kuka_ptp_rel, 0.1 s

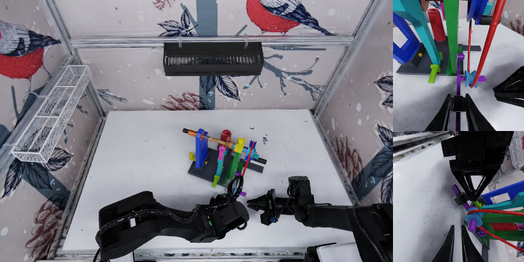R joints 8 79 13 17 -56 -95, 210 -132 59, 24 88 -42, 70 15 70, 13. L joints -71 100 47 8 -40 -34, 228 -46 82, 79 -30 -54, -36 -93 1, 25. Camera -126 71 876, 65 0 -76, -1 -100 0

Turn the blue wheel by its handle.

R: GRIP(15.5)
L: PTP_REL {A1 -0.17, A2 -0.25, A3 -0.07, A4 -0.29, A5 -0.12, A6 -0.16}
L: GRIP(24.4)
